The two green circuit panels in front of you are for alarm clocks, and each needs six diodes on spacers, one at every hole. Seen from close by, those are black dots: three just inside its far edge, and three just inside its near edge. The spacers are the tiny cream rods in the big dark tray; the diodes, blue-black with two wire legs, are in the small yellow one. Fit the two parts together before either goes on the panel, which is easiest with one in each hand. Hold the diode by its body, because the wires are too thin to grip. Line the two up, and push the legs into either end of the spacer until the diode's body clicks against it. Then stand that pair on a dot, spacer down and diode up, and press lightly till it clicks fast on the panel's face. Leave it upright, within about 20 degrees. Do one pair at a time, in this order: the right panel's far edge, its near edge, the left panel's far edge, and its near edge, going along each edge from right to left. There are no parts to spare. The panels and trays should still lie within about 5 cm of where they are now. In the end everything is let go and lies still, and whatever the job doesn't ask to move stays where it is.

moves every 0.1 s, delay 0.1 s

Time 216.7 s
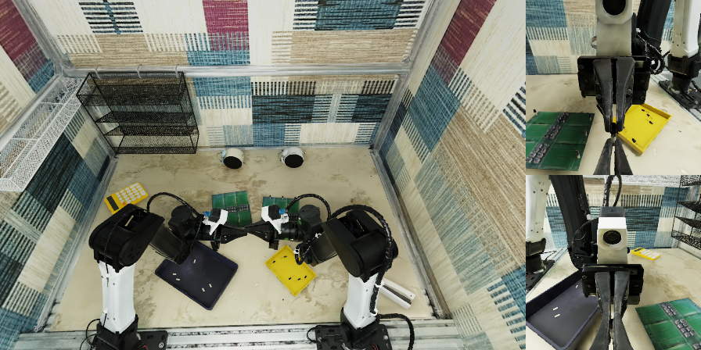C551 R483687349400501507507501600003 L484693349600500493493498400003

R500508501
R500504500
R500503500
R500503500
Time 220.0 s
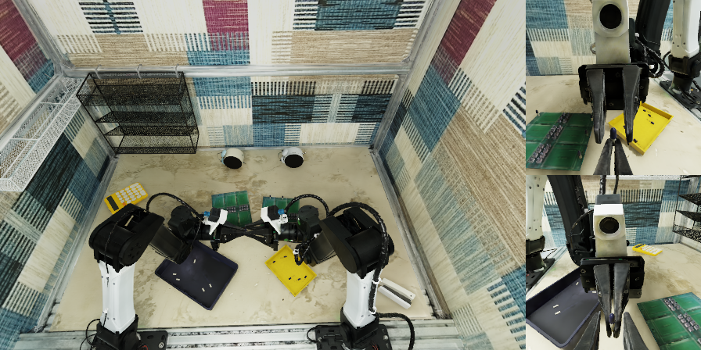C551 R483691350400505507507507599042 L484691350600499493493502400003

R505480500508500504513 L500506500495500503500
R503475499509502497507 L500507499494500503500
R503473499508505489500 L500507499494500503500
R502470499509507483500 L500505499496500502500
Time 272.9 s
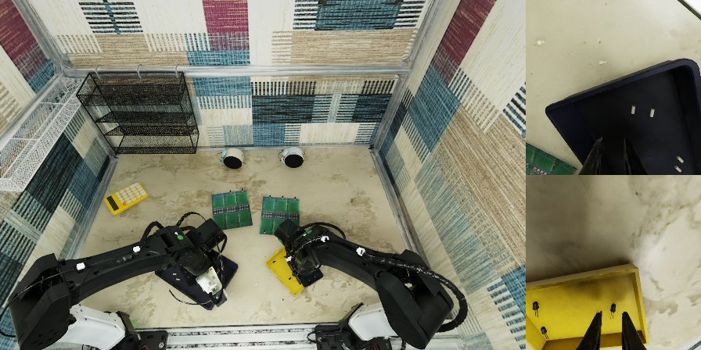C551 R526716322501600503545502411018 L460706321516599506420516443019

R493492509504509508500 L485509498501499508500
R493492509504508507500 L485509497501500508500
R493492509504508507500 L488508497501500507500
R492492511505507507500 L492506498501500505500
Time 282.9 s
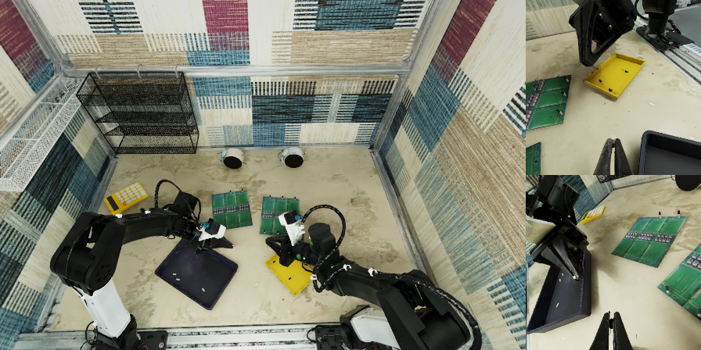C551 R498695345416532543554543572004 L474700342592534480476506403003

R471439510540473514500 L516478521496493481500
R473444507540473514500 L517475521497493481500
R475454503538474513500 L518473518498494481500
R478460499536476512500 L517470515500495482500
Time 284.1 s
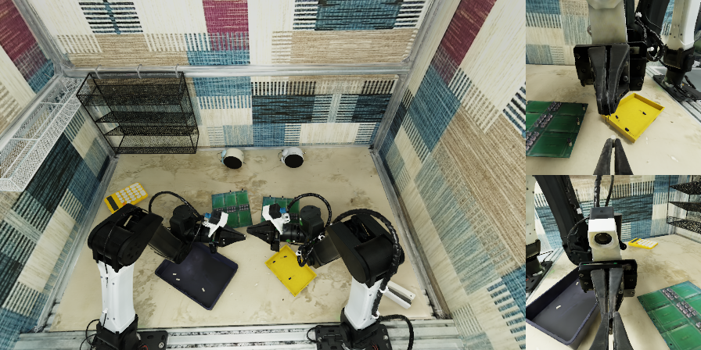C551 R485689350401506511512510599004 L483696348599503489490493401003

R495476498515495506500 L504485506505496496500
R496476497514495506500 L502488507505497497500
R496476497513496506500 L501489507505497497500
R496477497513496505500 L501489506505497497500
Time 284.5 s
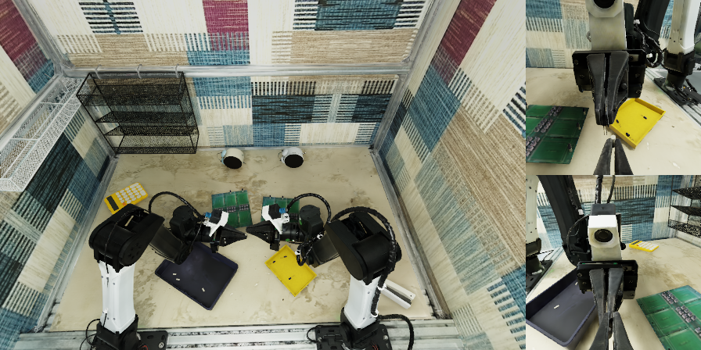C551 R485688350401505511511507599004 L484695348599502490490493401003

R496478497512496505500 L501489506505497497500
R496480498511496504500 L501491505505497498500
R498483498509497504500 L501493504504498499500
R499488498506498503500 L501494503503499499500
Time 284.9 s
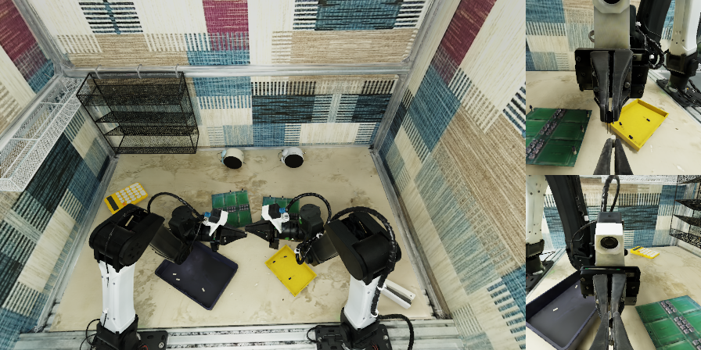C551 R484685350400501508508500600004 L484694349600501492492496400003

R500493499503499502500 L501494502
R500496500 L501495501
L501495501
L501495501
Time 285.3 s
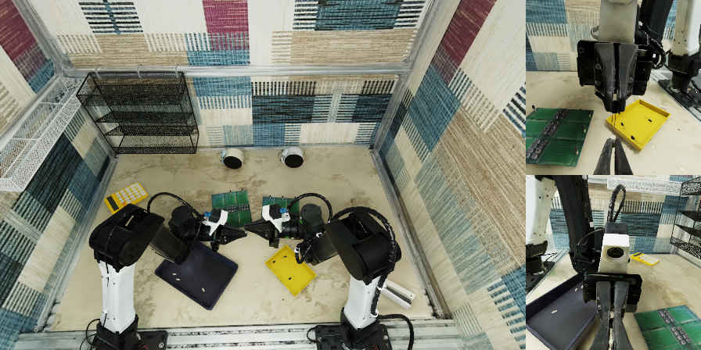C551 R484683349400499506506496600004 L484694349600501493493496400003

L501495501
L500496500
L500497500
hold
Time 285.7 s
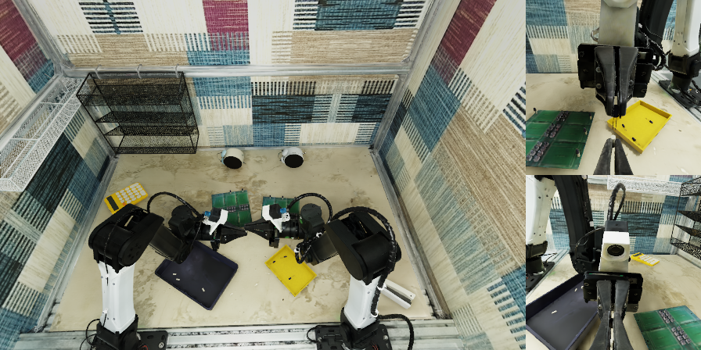C551 R484683349400499506506497600004 L484693349600501493493498400003

hold
hold
hold
hold
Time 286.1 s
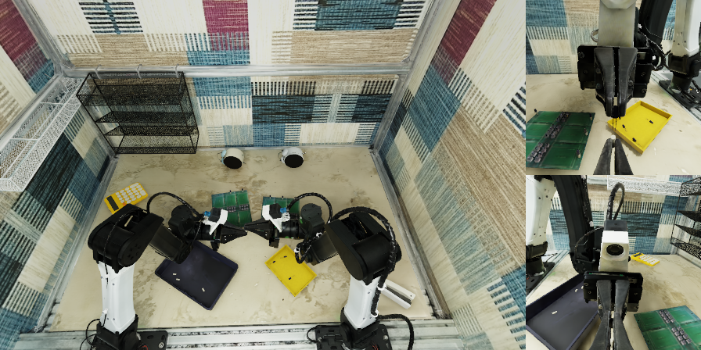C551 R484683349400499506506497600004 L484693349600501493493498400003

hold
R500506500498500499500
R499510500497500498500
R499511500497500498500
R499514500496500498500
R499516500496500497500
R499519501495500497500
R500520501494500497500
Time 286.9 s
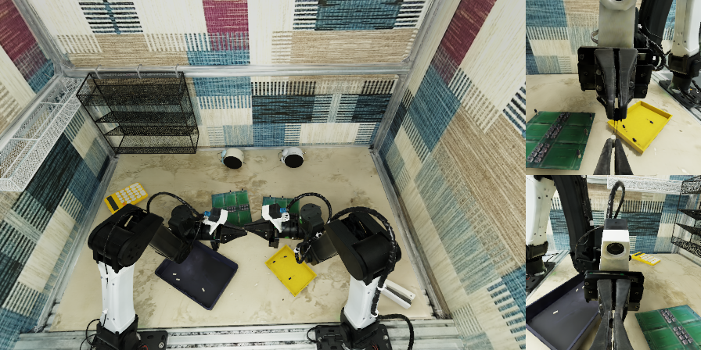C551 R483684349400500506506498600004 L484693350600501493493498400003

R500521501494500497500
R500519501495500497500
R500517501496500497500
R500514501497500498500
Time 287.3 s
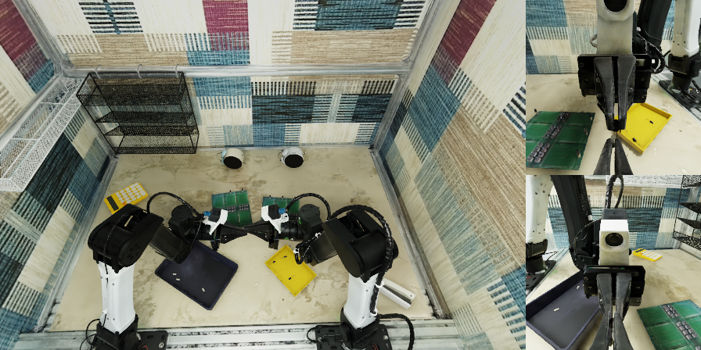C551 R483686349400501506506501600004 L484693350600501493493498400003

R500513501497500498500
R500513501497500498500
R500513501497500498500
R500513501497501498500
R501511500497501498500
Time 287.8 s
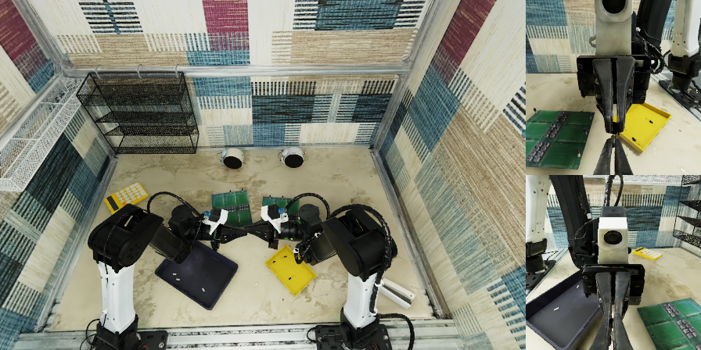C551 R483687349400501506506501600004 L484693350600501493493497400003

R501510499497500498500
R501509499 L500497499
R501508498 L500497499
R500504498 L501498499
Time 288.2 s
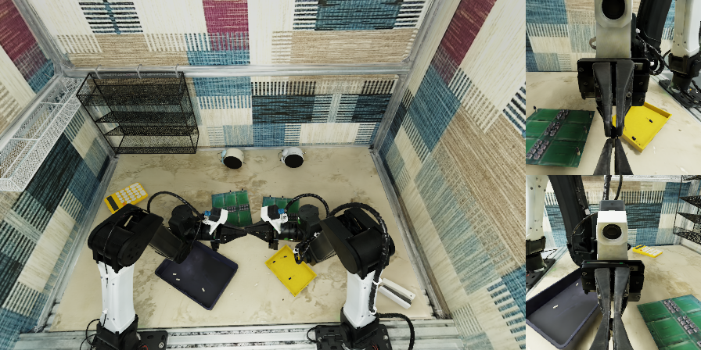C551 R483689350400503506506503600004 L484693350600501493493496400003

hold
hold
L501498499
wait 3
R500498499500500500540
R500496500501500500540
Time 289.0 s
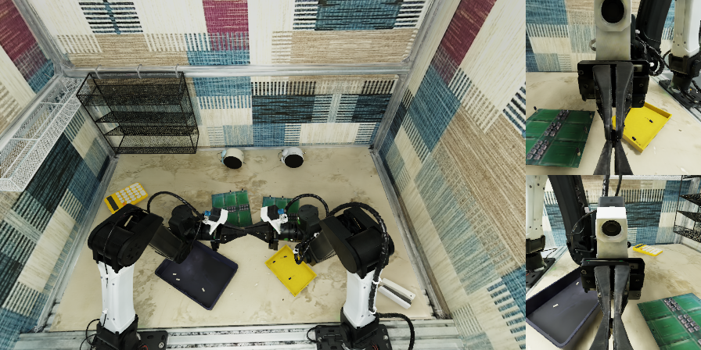C551 R483689350400503506506504600012 L484693350600501493493498400003

R502490501504500502535
R504482502507500503513 L497505502496499502500
R504478502507503496506 L497506502495499502500
R502476501506505489500 L498506501495500502500
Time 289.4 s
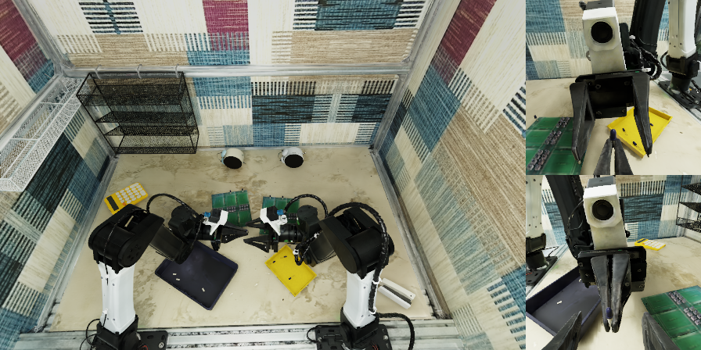C551 R483691349400506506506508600055 L485691349600499492492502400003

R501475502505508483500 L499507501496500502500
R500484504502510478500 L499506501496500502500
R499495506498511474500 L499504501
R501500506496512472500 L499503501
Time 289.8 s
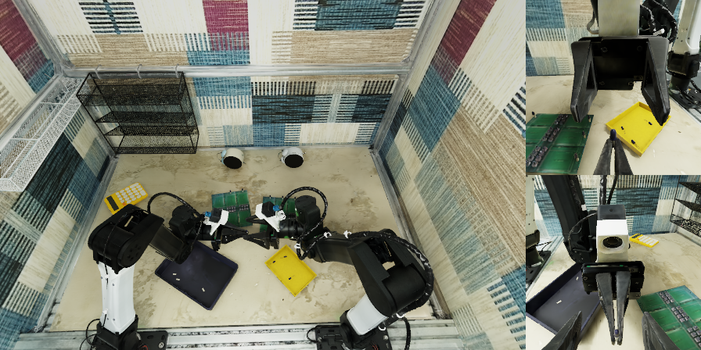C551 R483683348404523513514502599055 L485693349600501492492498400003

R502501505496512472500
R501500504498512473500
R501500505499512473500
R500499506500513474500
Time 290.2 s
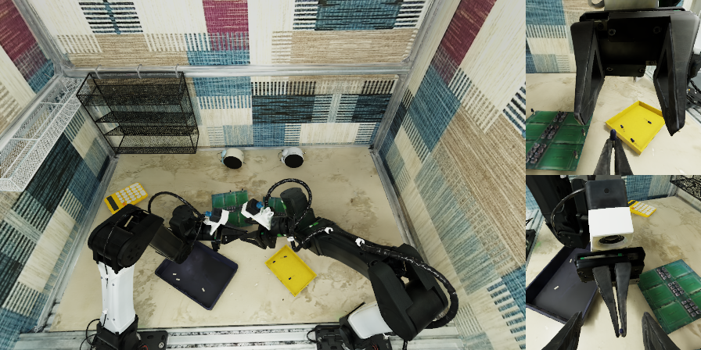C551 R482685347416551518523504597055 L485693349600501492492497400003

R503499509501511481495
R505500512502508489495
R506502514501506495492
R503499516502505498492
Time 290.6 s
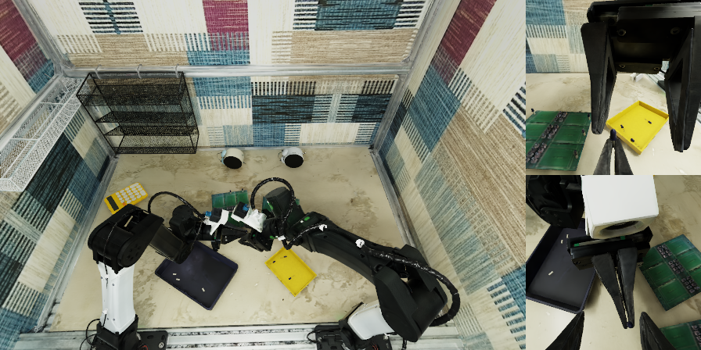C551 R483689345428566520529502596048 L485693349600501492492497400003

R500495517503504501492
R498491517504503502492
R497489517504502503494
R496487516505502504500
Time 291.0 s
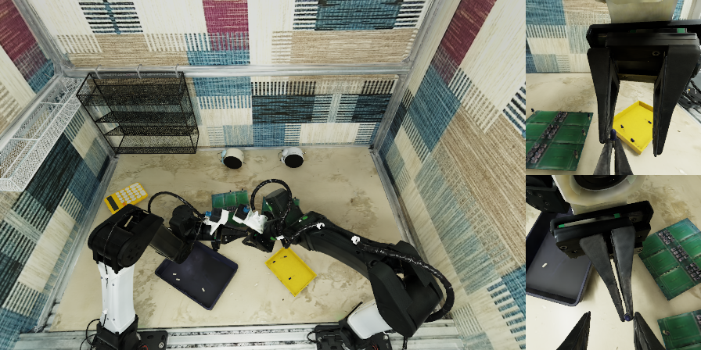C551 R484693346431570519531504595038 L485693349600501492492497400003

R495484516506502505500
R494481516507502505500
R494481516507502505500
R494481515507501505500
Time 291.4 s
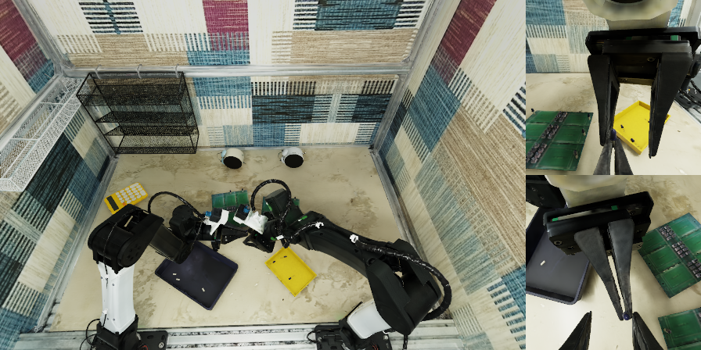C551 R484694346432571519531504595036 L485693349600501492492497400003

R493481515506501506500
R493481514506501505500
R494484511505501505500
R496491506503500503500
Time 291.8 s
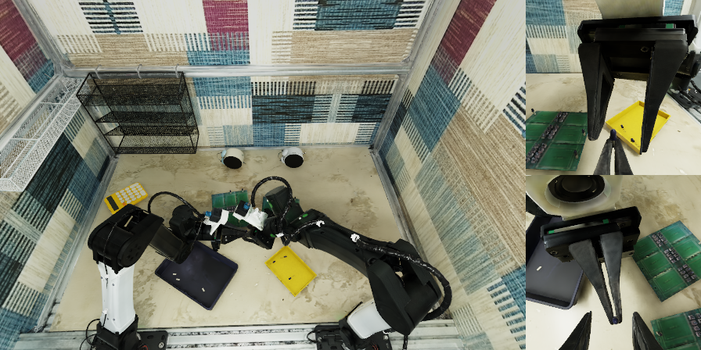C551 R484691349430568522532502595036 L485693349600501492492497400003

R498497502
hold
hold
hold
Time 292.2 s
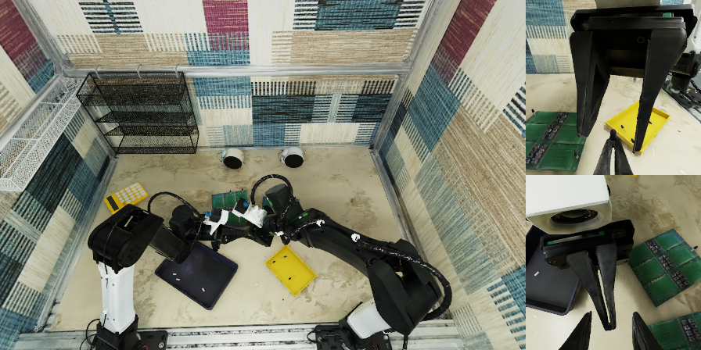C551 R483689350429566524532500595036 L485693349600501492492498400003

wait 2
R500500498499499500495
R500501498499499500495
R500501498499499500492
R500501498499500500492
R500501499499500500492
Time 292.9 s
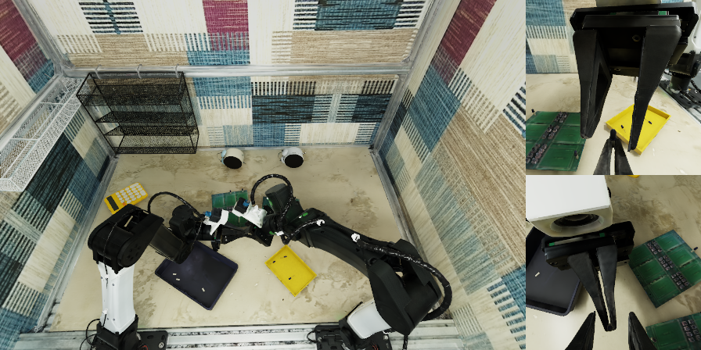C551 R483689350429566524532500595026 L485693349600501492492498400003

R500502499499500500492
R500502499499500500492
R501502499499500500492
R501501499500500500492
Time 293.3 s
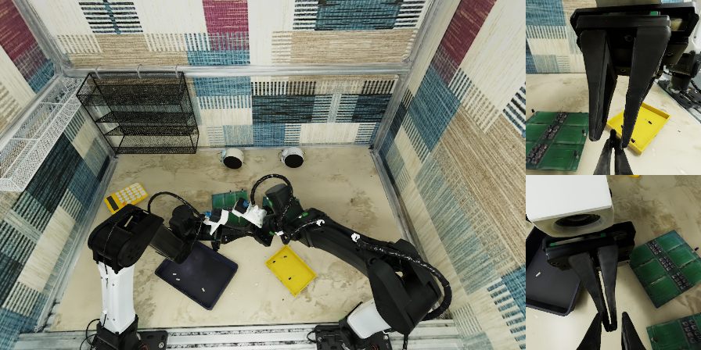C551 R483689350429566523532501595015 L485693349600501492492498400003

R501501499500500500494
R501501499500500499495
R501501499500500499495
R501501500500500499495
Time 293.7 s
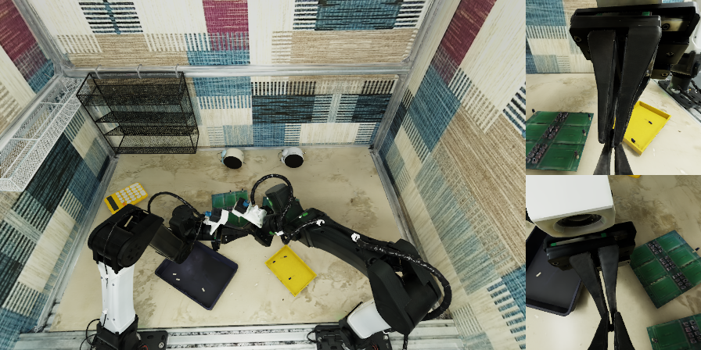C551 R482689350428566523531501595004 L485693349600501492492498400003

hold
hold
hold
R501501500500500499506 L500500500500500500528
L500501500500500500528
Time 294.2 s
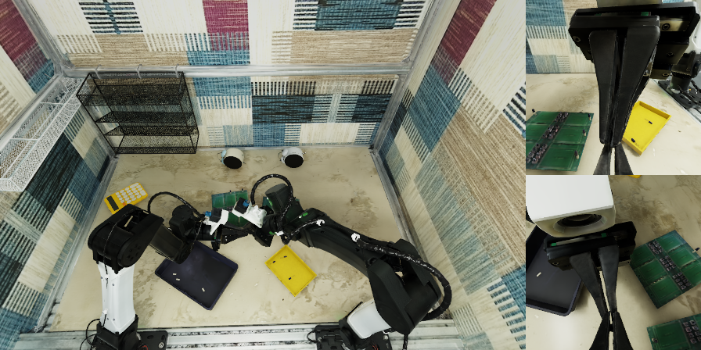C551 R483689350428566523531501595003 L485693349600501492492498400008

R503499500500502500500 L498502500500500500516
R505496501500504500500 L496503500
R505494506501510500500 L488502501
R505492510501516501500 L481501500
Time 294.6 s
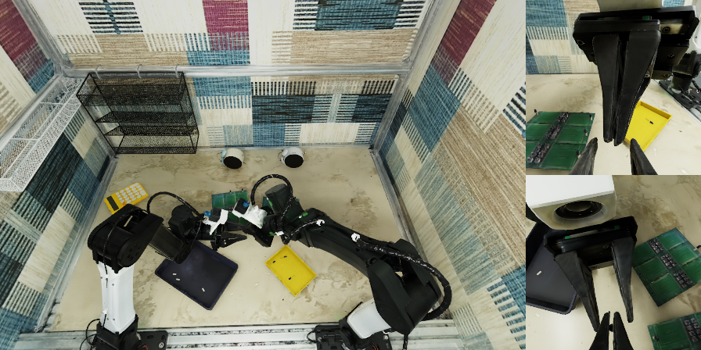C551 R483689350429567523533501595004 L484692350600501493493498400030

R497494522502519502500 L480502496500501506500
R489497533502519502500 L482501491501501512500
R484500538502518503500 L487499487502502515500
R480501545503518503500 L484504484501502518500
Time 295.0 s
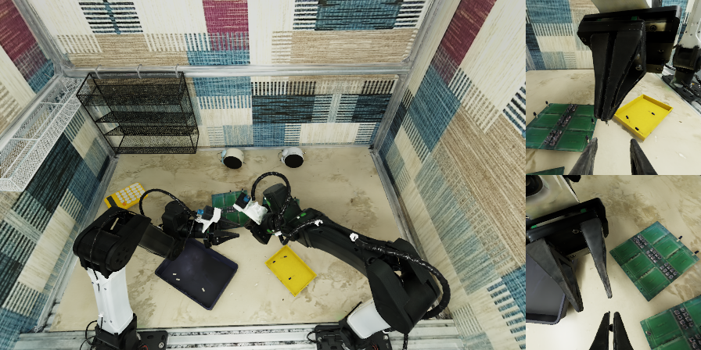C551 R483690355435569533547502588004 L478691351600506496495502400030

R478499546504518504500 L479516483498502521500
R477496544505517504500 L477519485496500521500
R477496545505517504500 L475517483496500522500
R477497545505517504500 L474515480497500523500
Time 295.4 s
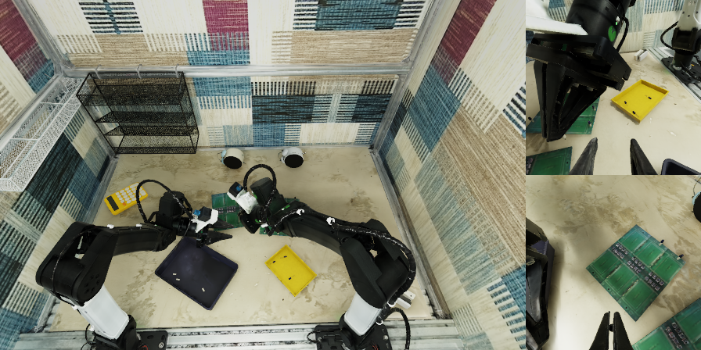C551 R478694367442569542560501580004 L473690349597522496495506400030

R478498544504517504500 L475512480497501522500
R478500544504517504500 L474510479498501522495
R478500544504518504500 L473510479498501522495
R479500542504517504500 L474509479498501521492
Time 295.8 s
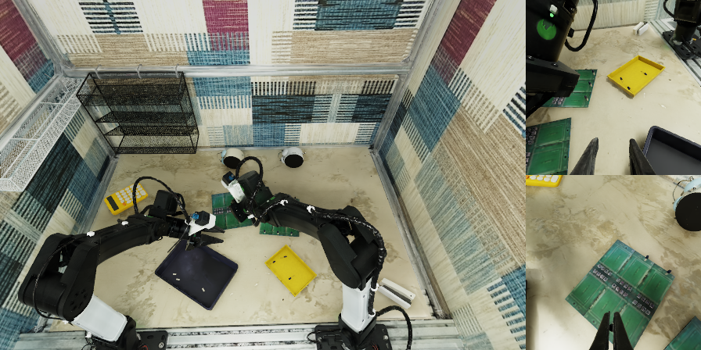C551 R470697381449569552572501570004 L465693345590544498495507400025

R479501541504517504500 L473507480499500520492
R479502542504518503500 L473507481499500521493
R480502540503517503500 L474506482499500520500
R479507537502517502500 L474506483500500520500
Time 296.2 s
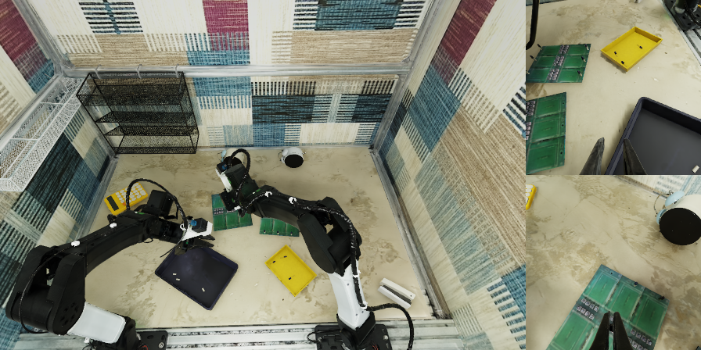C551 R463698395456566561581500559004 L458695342580560501494509401017

R480513534501518501500 L473507483500500520500
R481516531501517501500 L474507483500500520500
R483521519500516500500 L473508483500500521500
R487522509500514500500 L473508484499499520500
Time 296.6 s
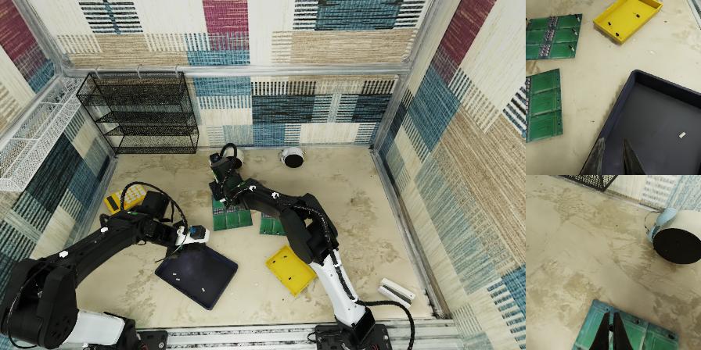C551 R457701404463564567588501548004 L451697339569572503493511401017

R489520503500513500500 L475508484499499519500
R492513502501510500500 L482506486498500514500
R497509502501507500500 L485506486498500512500
R501506503501506500500 L487506486498500511500
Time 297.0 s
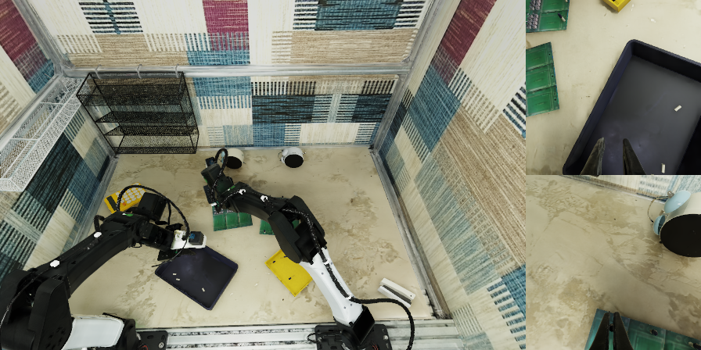C551 R453707405469566569591500541004 L445699338556582507492513401017

R501505503501505500500 L487505485498500510500
R501507503501504500500 L488506484497500510500
R500509502501503500500 L489508483496501509500
R500509502 L489509483496501509500
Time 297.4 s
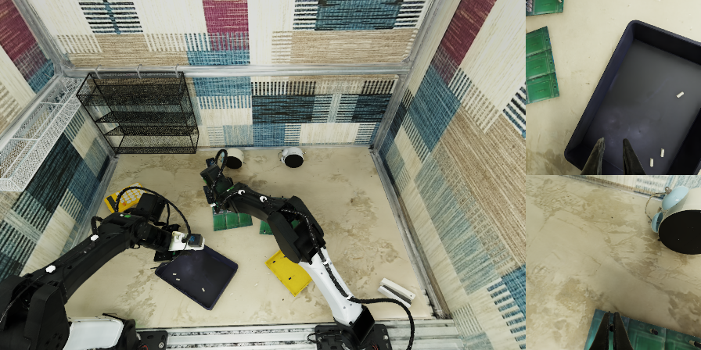C551 R453708405471566569592500539004 L441700338548587510492515401017

R500510502500503499500 L489508482496500509500
R500509502 L492506484496500506500
R500508502 L495504485496500504500
R500505502 L497504486495500503500
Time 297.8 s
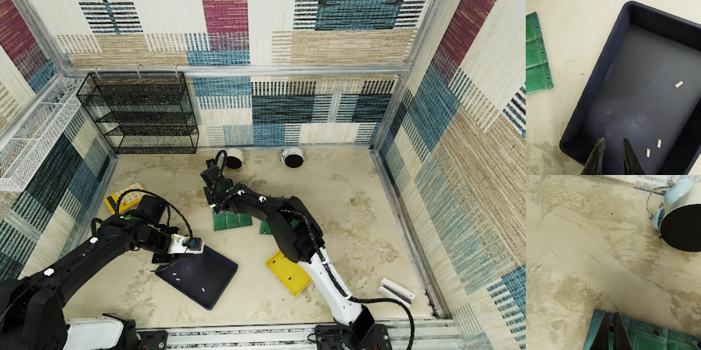C551 R454710405471567568592499539004 L439701337543590511491516402017

R500503502502503501500 L498503486495501502500
R499502502 L498503486495501501500
R498501501 L499502486495500501500
R498501501 L499502488496500501500
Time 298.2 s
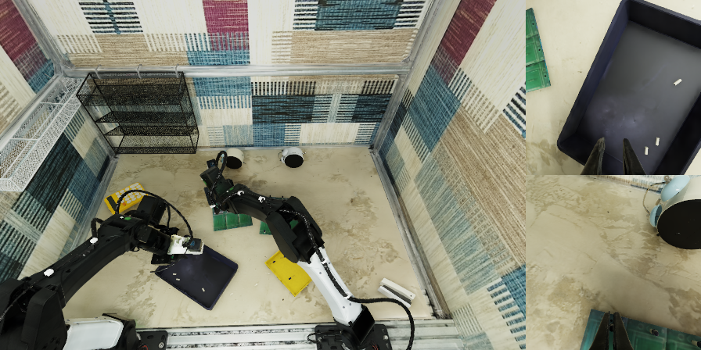C551 R454710405473567570593499537004 L439702335541591509491514401017

R498501500 L500501492497500501500
L499501496
hold
R501502499
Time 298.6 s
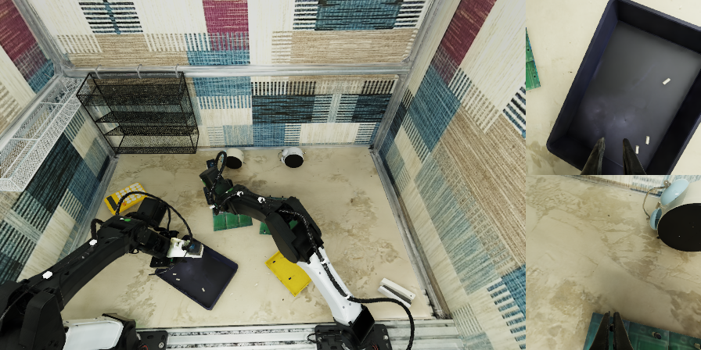C551 R453710406473565571593500536004 L439702333541591507490512401017

R501503498
R501503498
R501502499
hold
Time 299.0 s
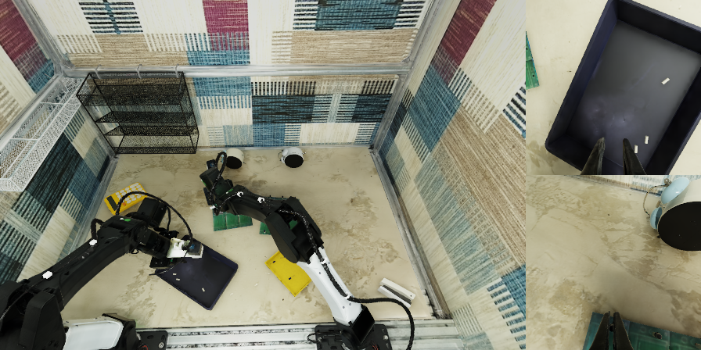C551 R453711406473565571593500536004 L439702333541591506491511401017

hold
R501505500499500499500
R502508500498500498500
R502509500
R502510500
R501509500
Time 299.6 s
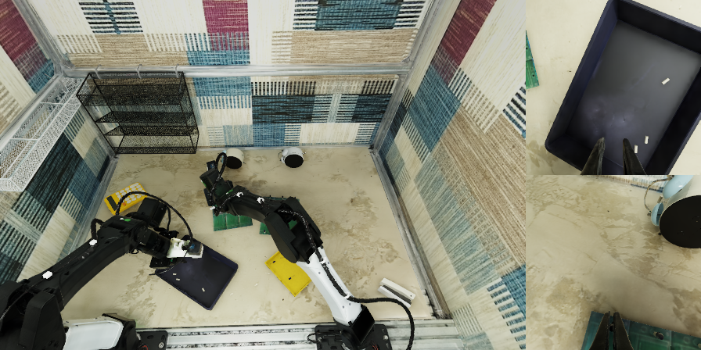C551 R454712405473566570593499536004 L439702333541591506491511401017

R501509501
R501510500499500498500
R501511500
R502510500
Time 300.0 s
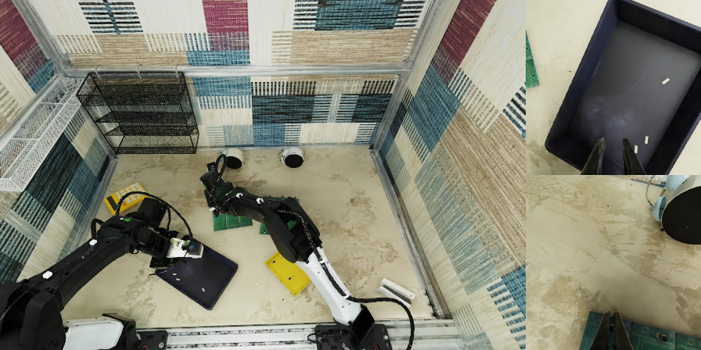C551 R454714405474567570593499536004 L439702333541591506491511401017

R502507500
R502507500
R502506500
R502506500
R502506500
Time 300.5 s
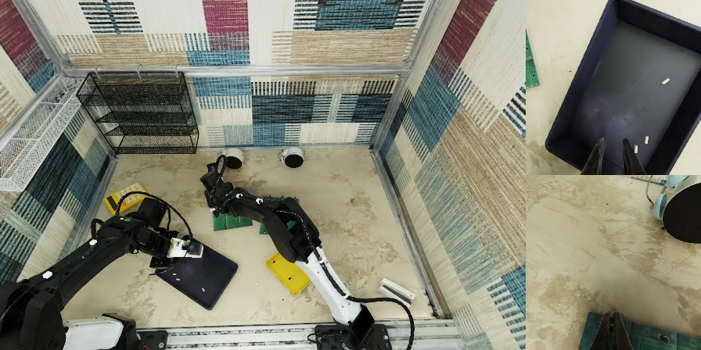C551 R454715405474567570593499536004 L439702333541591507491511401017

R502504500
R501503500
R501503500
R501503500
R501503500
R501503500
R501502499
R501502499
R501502499
R501502499
R501502499
R501502499
R501502499
R501502499
R501502499
R501502499
R501502499
R501502499
R501502499
R501502499
R500500500499500500515 L499500500
R500498500500500500515 L499501499500500502500
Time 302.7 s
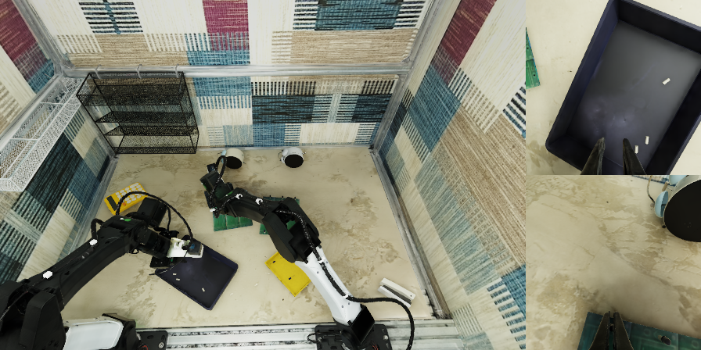C551 R454716405474567569593498536008 L439702333541591507491511401017

R499494501501500501510 L497502499501500503500
R496482503503500503500 L496502498501500504500
R495469505505500505500 L495503498501500504500
R495459506506500507500 L495502498501500504500
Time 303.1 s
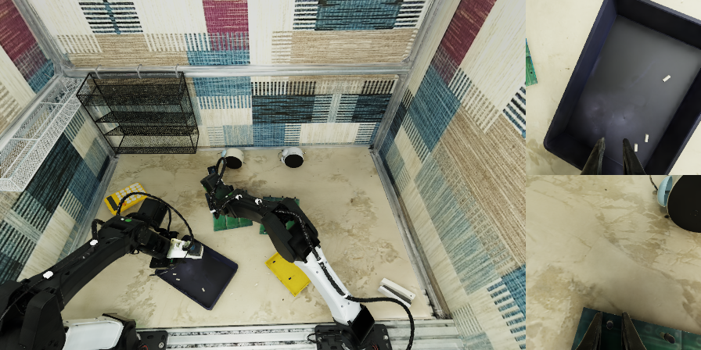C551 R455719405476569568593497536018 L438703333538592507490511401017

R495450506507500508500 L494501498501500504500
R494441506508500509500 L494501498501500505500
R499442498507493505500 L494500497501500505500
R504442491506486501500 L494501496501500505500
